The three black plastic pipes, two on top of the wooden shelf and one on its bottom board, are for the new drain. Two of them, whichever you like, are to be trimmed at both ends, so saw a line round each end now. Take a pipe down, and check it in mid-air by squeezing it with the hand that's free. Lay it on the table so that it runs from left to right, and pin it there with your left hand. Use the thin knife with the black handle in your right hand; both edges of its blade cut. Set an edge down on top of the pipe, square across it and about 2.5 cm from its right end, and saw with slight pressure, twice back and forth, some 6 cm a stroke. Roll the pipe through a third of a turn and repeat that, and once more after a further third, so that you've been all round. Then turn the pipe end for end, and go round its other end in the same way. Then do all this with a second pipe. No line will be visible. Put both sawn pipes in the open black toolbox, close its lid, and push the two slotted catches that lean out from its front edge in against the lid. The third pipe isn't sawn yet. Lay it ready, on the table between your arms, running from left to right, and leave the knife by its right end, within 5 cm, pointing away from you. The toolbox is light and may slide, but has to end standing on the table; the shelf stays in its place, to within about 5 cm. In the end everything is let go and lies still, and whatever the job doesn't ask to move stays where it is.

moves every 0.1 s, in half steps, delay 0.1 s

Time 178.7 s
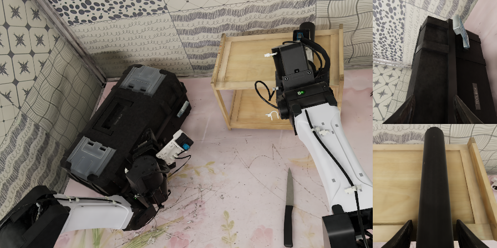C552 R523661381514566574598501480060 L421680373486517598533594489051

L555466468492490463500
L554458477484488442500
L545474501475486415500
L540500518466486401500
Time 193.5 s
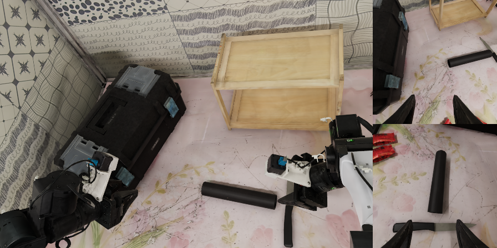C552 R499688328426567510516503599060 L415657326541569560584498445051

hold
hold
hold
hold
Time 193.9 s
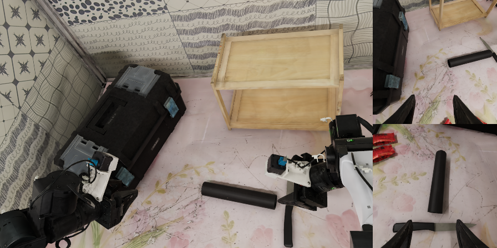C552 R499688328426567510516503599060 L415657326541569560584498445051

hold
hold
hold
hold
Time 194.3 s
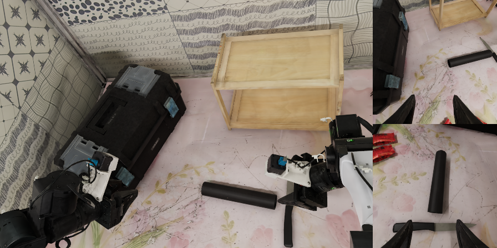C552 R499688328426567510516503599060 L415657326541569560584498445051

hold
hold
hold
hold
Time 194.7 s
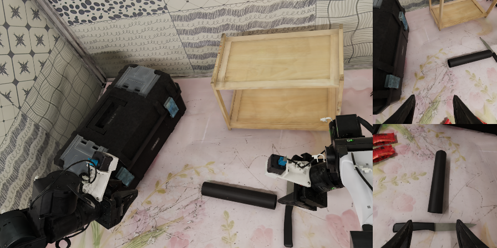C552 R499688328426567510516503599060 L415657326541569560584498445051

done
